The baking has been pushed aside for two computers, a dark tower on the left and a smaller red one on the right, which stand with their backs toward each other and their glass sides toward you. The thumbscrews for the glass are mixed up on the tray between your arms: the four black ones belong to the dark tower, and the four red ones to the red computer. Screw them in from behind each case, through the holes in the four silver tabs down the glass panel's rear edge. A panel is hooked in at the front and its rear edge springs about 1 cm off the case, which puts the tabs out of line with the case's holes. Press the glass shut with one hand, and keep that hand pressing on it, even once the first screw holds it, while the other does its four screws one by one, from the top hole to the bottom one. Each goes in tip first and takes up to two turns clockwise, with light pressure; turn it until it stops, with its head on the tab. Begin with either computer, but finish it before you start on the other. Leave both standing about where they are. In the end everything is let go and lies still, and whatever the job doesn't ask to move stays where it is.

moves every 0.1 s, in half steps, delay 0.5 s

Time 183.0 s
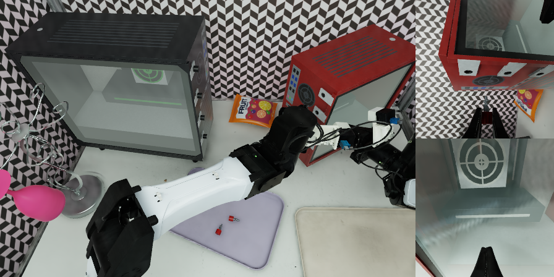C550 R586644377455510589589501545000 L549615367545520587504597475013

L504476499503502494500
L500486500
L500496500500500498490
hold
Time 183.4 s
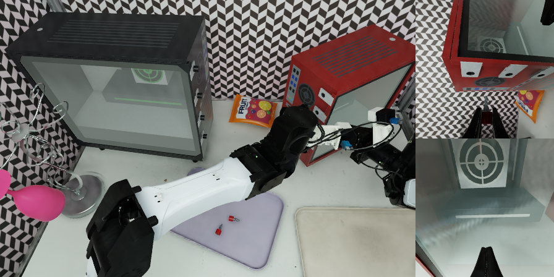C550 R586644377455510589589501545000 L550614367546518587505597477013

L498500500500500500504
L505498503
L511496507
L511496507500500500490
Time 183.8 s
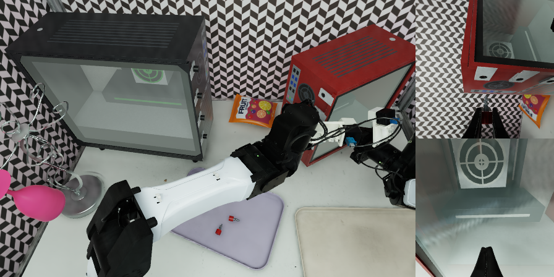C550 R586644377455510589589501545000 L551610367547515587508597479013

L511508507
L513524506497500506504
L513528506495500507500
L513528506495500507500
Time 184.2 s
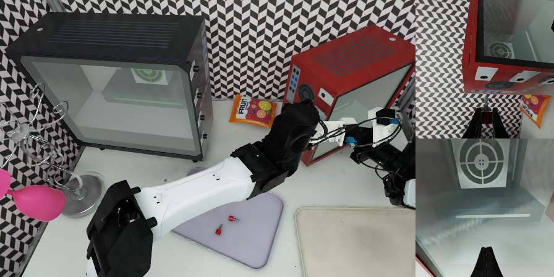C550 R586644377455510589589501545000 L551609367547514587509597479013

L509528505495500507490
L509524505495500507490
L506524503495500507504
L506524503495500507500
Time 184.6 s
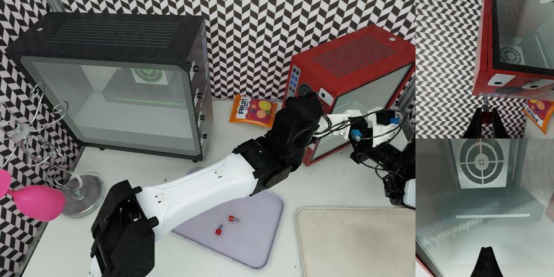C550 R586644377455510589589501545000 L552605368548511587512598481013

L506526501495500507490
L506528501495500507490
L504528501495500507504
L504528501495500507500
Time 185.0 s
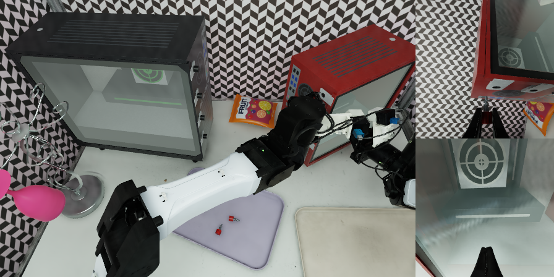C550 R586644377455510589589501545000 L554606369548511587512598481013

L504526501495500507500
L504526501497500506490
L502522500497500505490
L502516500497500505504
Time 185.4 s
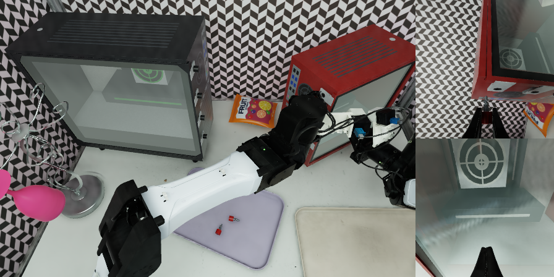C550 R586644377455510589589501545000 L554606369548511587512598481013

L500510500
L500506500498500502490
hold
L500498500502500498504
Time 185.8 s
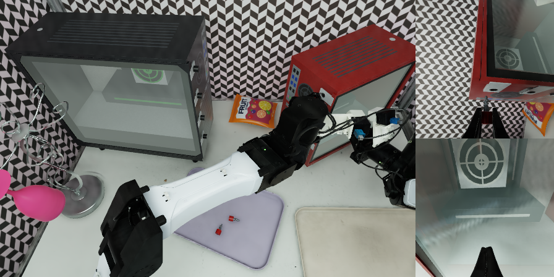C550 R586644377455510589589501545000 L555607369547513587510597480013

hold
hold
L502496500502500498490
L504498501
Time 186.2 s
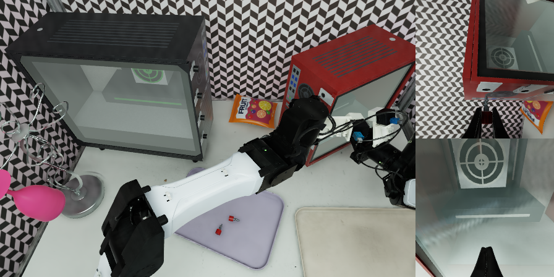C550 R586644377455510589589501545000 L555609369547515587508597479013

L506498503500500500504
L508498503
L508496503
L504496501500500500490
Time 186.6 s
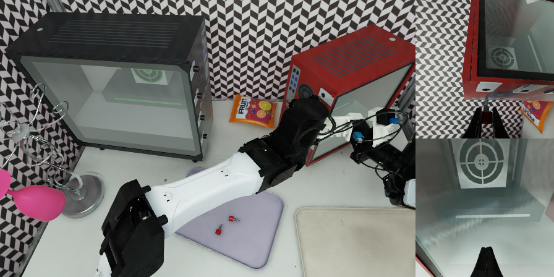C550 R586644377455510589589501545000 L555609369547515587508597479013

L502496502
L502498502500500500504
hold
hold
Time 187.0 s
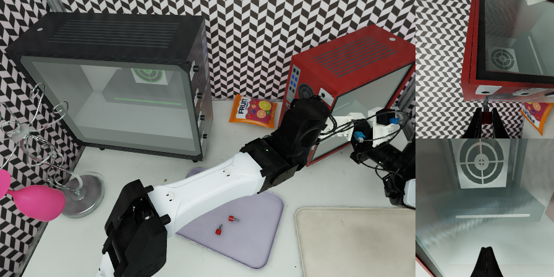C550 R586644377455510589589501545000 L556609369547514587509597479013

L500496500500500500490
hold
L500498500500500502504
hold
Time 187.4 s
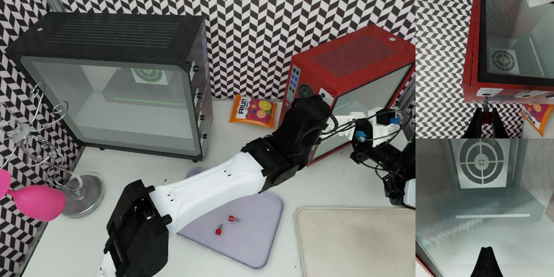C550 R586644377455510589589501545000 L556609370547514587509597479013

hold
L500504500498500502490
L500504500
L500504500500500500504
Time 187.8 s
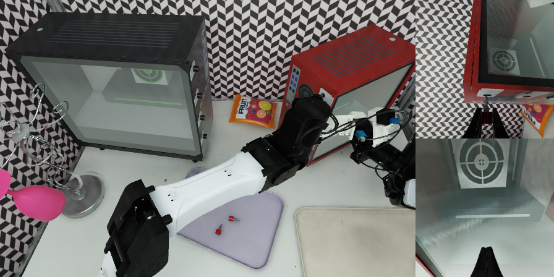C550 R586644377455510589589501545000 L556609370547514587509597480013

hold
hold
L502502500500500500490
R498500502 L502502502
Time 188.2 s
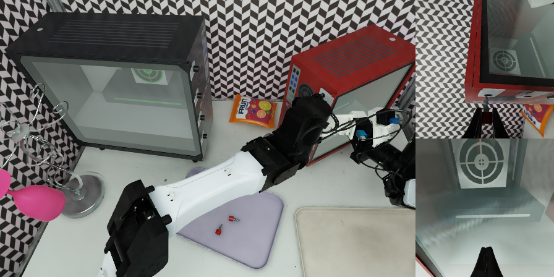C550 R586644377455510589589501545000 L556609370547514587509597479013

L505504503500500500504
L505504503
L506498503500500500490
L506494503
